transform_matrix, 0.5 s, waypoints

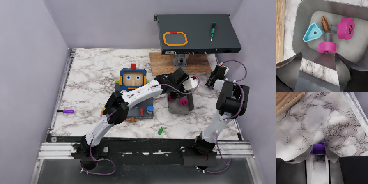R 430 -475 22, 60 -39 -70, -53 -84 1, 21. L 320 -196 134, 35 -59 -73, -94 -20 -29, 66. Camera -164 42 956, 49 -1 -87, -1 -100 1
right matrix: 0.592 -0.535 0.603 0.430 -0.370 -0.845 -0.386 -0.475 0.716 0.006 -0.698 0.022; gripper: 0.021
left matrix: -0.028 -0.936 0.351 0.320 -0.784 -0.197 -0.588 -0.196 0.620 -0.291 -0.729 0.134; gripper: 0.066

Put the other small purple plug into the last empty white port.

right matrix: 0.386 -0.827 0.409 0.244 -0.563 -0.563 -0.606 -0.499 0.731 0.004 -0.683 0.049; gripper: 0.008
left matrix: -0.028 -0.936 0.351 0.320 -0.784 -0.197 -0.589 -0.197 0.620 -0.292 -0.728 0.134; gripper: 0.067
